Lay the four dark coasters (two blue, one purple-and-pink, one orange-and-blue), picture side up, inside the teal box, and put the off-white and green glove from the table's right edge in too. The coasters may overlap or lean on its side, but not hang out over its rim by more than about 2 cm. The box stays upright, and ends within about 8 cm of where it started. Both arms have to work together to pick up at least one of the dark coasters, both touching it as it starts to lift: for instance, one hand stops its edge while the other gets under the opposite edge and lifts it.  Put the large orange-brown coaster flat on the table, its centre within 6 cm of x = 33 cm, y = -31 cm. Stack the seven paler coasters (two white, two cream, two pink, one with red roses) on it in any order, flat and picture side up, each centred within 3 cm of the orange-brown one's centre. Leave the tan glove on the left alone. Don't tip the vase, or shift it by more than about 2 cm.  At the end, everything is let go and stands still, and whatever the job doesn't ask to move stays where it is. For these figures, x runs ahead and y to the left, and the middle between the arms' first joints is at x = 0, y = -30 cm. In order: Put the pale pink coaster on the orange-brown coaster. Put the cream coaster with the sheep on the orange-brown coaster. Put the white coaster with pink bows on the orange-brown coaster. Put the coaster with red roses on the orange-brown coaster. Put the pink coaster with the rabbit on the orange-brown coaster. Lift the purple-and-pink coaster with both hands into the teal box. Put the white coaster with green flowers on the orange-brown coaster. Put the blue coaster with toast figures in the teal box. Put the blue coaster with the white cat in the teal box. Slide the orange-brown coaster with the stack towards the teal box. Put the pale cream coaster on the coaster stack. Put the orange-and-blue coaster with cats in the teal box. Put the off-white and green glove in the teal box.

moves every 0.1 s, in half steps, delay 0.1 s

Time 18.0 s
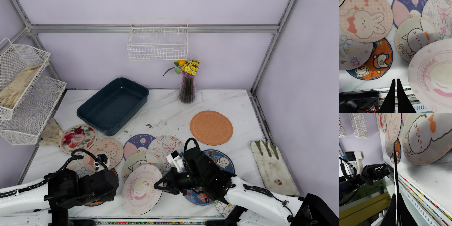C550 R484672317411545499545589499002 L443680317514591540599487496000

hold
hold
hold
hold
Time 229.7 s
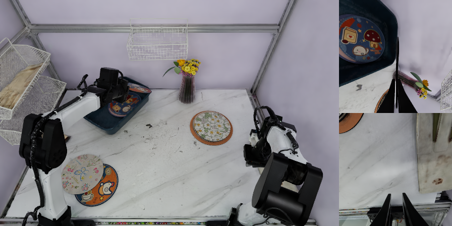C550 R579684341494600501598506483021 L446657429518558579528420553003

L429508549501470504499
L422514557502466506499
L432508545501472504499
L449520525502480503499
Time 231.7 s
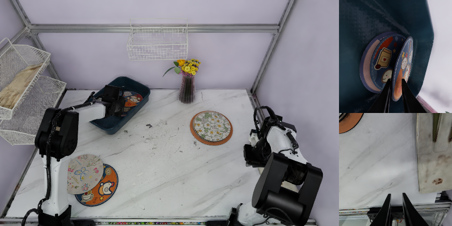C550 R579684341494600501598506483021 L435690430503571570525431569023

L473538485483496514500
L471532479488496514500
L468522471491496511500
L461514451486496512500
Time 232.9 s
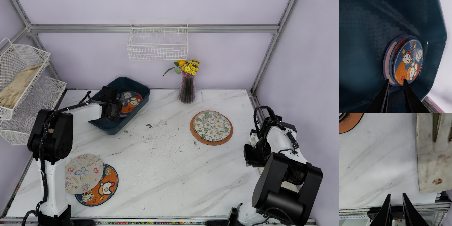C550 R579684341494600501598506483021 L431690421500578563527440575026

L481470497502496506500
L480468499502496506500
L484466501503496505500
L486470505505496504500
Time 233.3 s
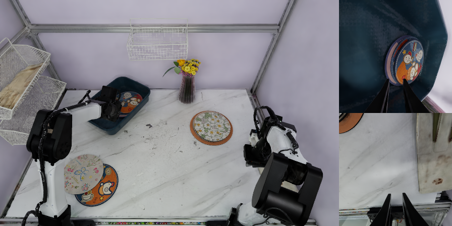C550 R579684341494600501598506483021 L430689420498579562528441576026

L492478506
L496492505
hold
hold
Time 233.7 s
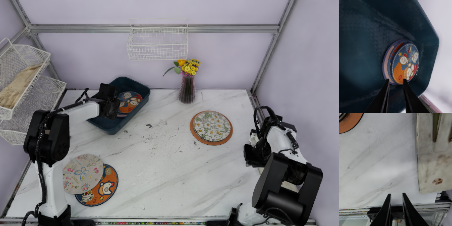C550 R579684341494600501598506483021 L428686421496577563527440575026

L501504502
L502506499
L502506499
L502506499
L502504499
L500504500
L502506499
L502504499
R496494529504494502500 L502504499
R492486559507488507500 L500504500
R494486558507488507500 L502504499
R490490573511484509513 L500504500
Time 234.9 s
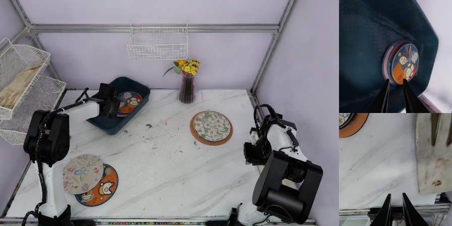C550 R579682346493600503599508485021 L428686421496577563527440575026

R483494577511480512513 L502504499
R483496595513476515507 L500504500
R483498605516476516513 L500504500
R482500603517474515513 L500504500
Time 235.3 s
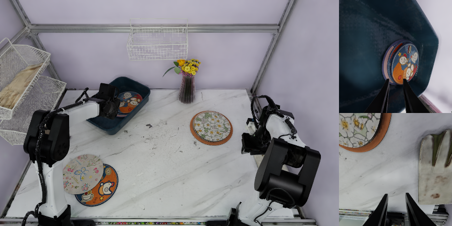C550 R578682358487599507599514493039 L428686421496577564527440575026

R478502601517474515507 L502504499
R477504604517474515513 L500504500
R478506605516474516513 L500504500
R479508603516474516507 L502504499
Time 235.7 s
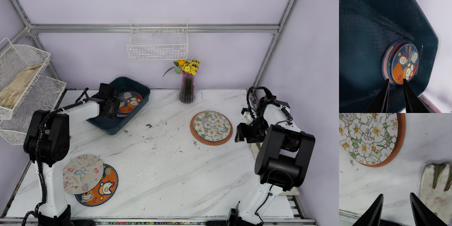C550 R576682373479597512598520505058 L428685421496577564527440575026

R478512601517474517513 L502504499
R474514599517472517513 L500504500
R473516597517472517507 L500504500
R473520597517472517514 L500504500
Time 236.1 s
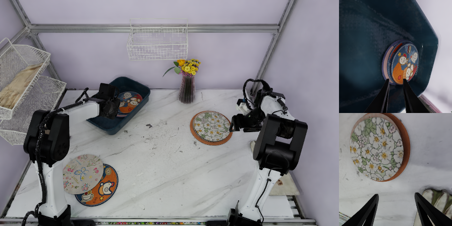C550 R575684388471594517595526517070 L428685421496577564527440575026

R471524595515472519513 L502504499
R471528591514472517507 L502504499
R470536582513474518500 L500504500
R469538568511474516500 L500504500
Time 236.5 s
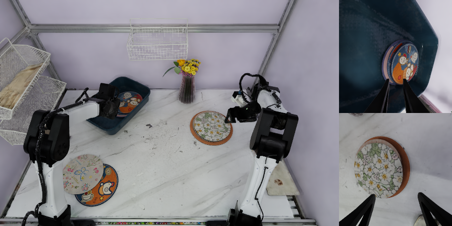C550 R574687403464591521591529529083 L428686421496577564527440575026

R470538555509476516500
R472534547508480514500
R473528538506482513500
R472528522504486509500
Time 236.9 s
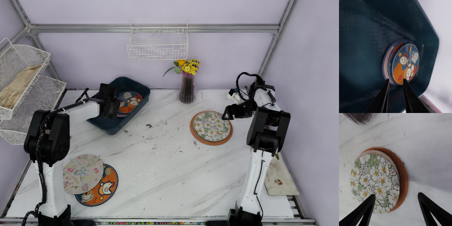C550 R572692411458588522587532538083 L428686421496577563527440575026

R474530511501490509500
R476526504500492507500
R478530503499494506500
R481536501499494506500
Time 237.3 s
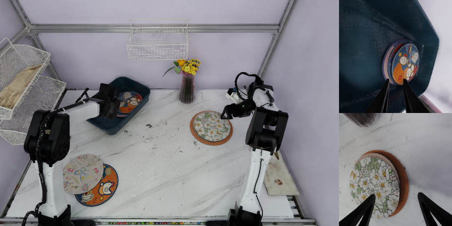C550 R571693412456587523586533540083 L428686421496577563527440575026

R481538501499494506500
R482538503499494506500
R483536507501494504500
R482536505499494506500
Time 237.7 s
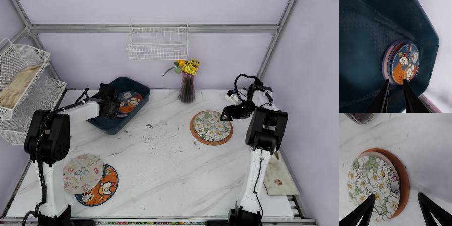C550 R571695412456587523586533540083 L429686421496577563527440575026

R482534503498494504500
R482532503498494504500
R481528501498494504500
R482528503498494504500
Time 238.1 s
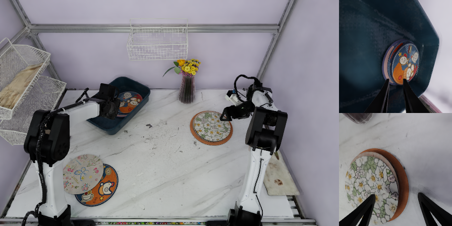C550 R571696412456587523586533540083 L429686421496577563527440575026

R481528501498494504500
R483526500498494504500
R486522500498496504500
R490512500
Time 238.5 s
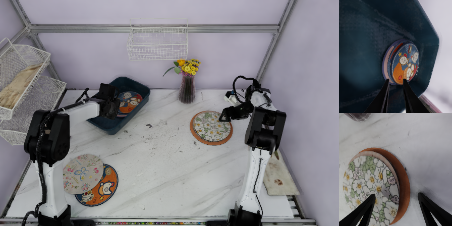C550 R570698412455587521584534541083 L429686421496577563527440575026

R496506501
R497506500
R499506498
R498506497
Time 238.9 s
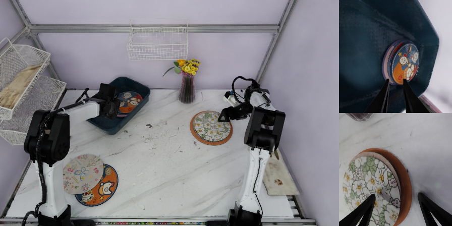C550 R569698412454586522584534542083 L429686421496577563527440575026

R499506496
R499506496
R499506496
R499506496
R499506496
R499506496
R500500497
R504494499
R498494497
R494494495
R487494492
R482494488
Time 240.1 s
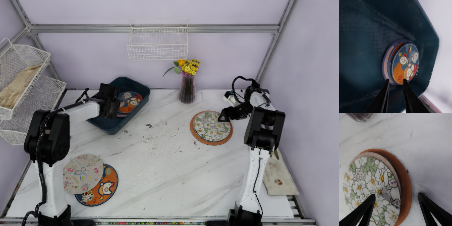C550 R569698413454586522584534542083 L429686421496577563527440575026

R474494484
R470494482
R466494480
R465494478
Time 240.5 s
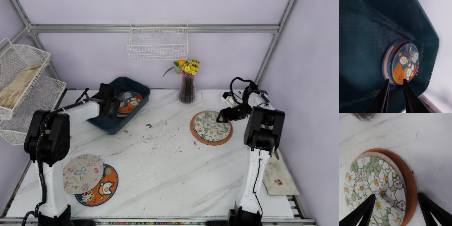C550 R566698412454586524584533544083 L429686421496577563527440575026

R459494473494502502500
R448494468490502502500
R444492466488502504500
R447492466488502504500
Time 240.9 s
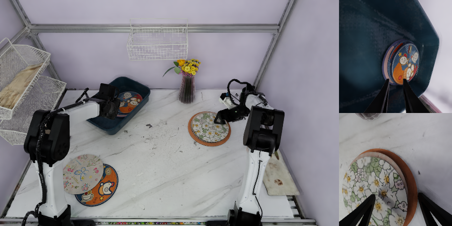C550 R562699410455586525584531544083 L429686421496577563527440575026

R456492468489502505500
R462492470491504504500
R466492472491504504500
R466492472489504505500
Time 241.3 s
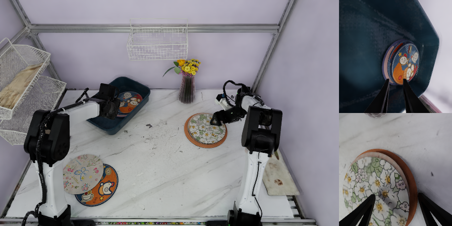C550 R558699408455586525584531545083 L429686421496577563527440575026

R465492471488502504500
R465492471488502504500
R465492468489502505500
R471492472489502505500
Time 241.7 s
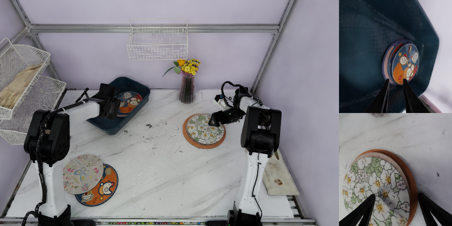C550 R556699407456586525584530545083 L429686421496577563527440575026

R476492473487502506500
R478492476487502506500
R478492476487502506500
R481492477487502506500
R481492477487502506500
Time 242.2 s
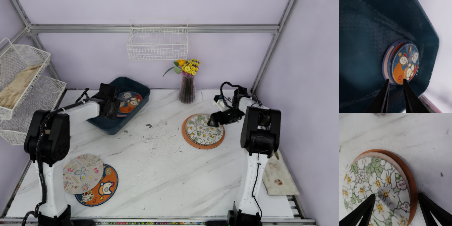C550 R555699407456586526584530544083 L429686421496577563527440575026

R481492477489502505500
R485492479489502505500
R491494484492500503500
R497494492
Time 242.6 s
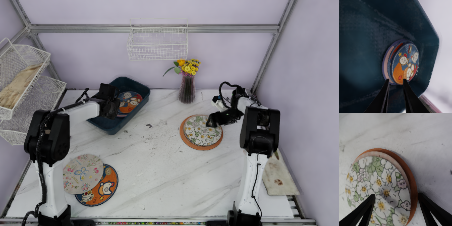C550 R552698404454586521584535542083 L429686421496577563527440575026

R503496498
R504496502
R505496504
R506496505
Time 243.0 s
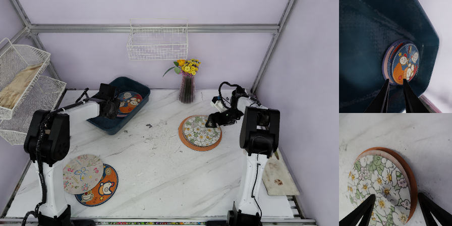C550 R552698403453586520584536542083 L429686421496577563527440575026

R506496505
R506496505
R506496508
R507496507
R506496508
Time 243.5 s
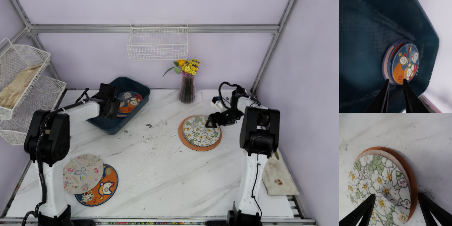C550 R552698403453586520583536541083 L429686421496577563527440575026

R506496508
R506498508
R506496508
R503498508
R499498506
R495498503
R488498501
R483498497
R473498492
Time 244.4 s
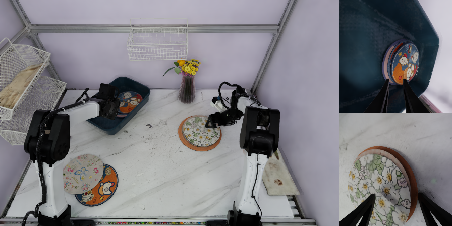C550 R552698403454586520584535542083 L429686421496577563527440575026

R463496489
R453496484
R447496483
R444496483
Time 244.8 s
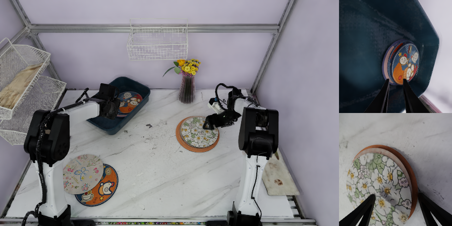C550 R547698400455587519584534542083 L429686421496577563527440575026

R443496484
R443496484
R443496484503504505500
R443496484503504505500
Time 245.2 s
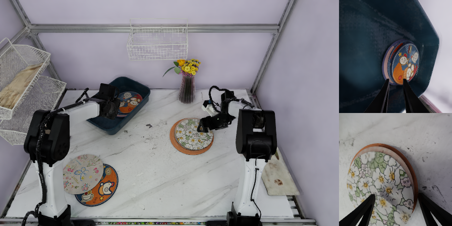C550 R540698396455587519584534543083 L429686421496577563527440575026

R441496485503504505500
R441496485503502505500
R438496485503502505500
R440496483503502505500
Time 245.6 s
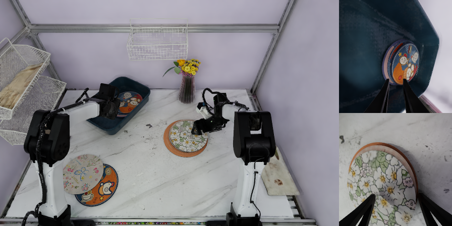C550 R532698393455587519584534542084 L429686421496577563527440575026

R440496483503504505500
R443496484505504504500
R443496484505504504500
R443496484503504505500
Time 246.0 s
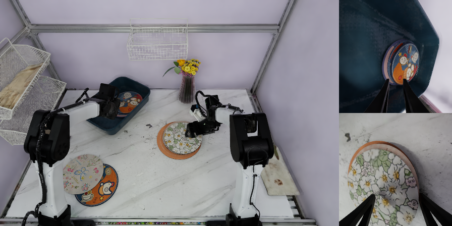C550 R524698389456588519584533542084 L429686421496577563527440575026

R441494485503504505500
R441494485505502507500
R440494483505502507500
R439494482505502507500
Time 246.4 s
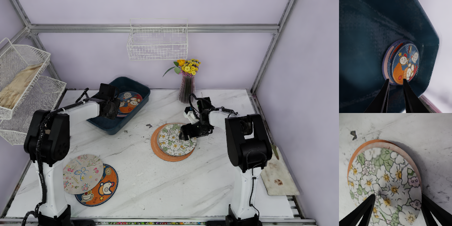C550 R517698386457588519585533542084 L429686421496577563527440575026

R439494482505502507500
R439494482505502507500
R439494482505502507500
R440494483503504508500
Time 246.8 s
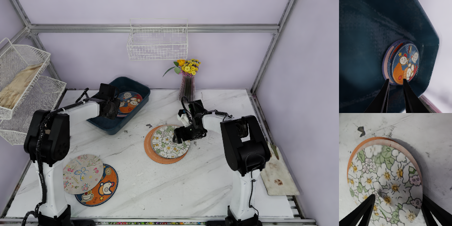C550 R509699382457588519585532542084 L429686421496577563527440575026

R443494484503504508500
R450494488504504509500
R458494493506502508500
R477494502506502508500
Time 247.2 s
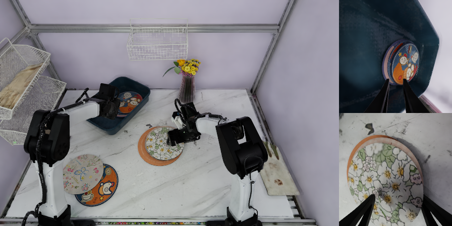C550 R503699379457588519585532541084 L429686421496577563527440575026

R491494509506502508500
R505490514506500508500
R518488519506500508500
R522476521504500509500
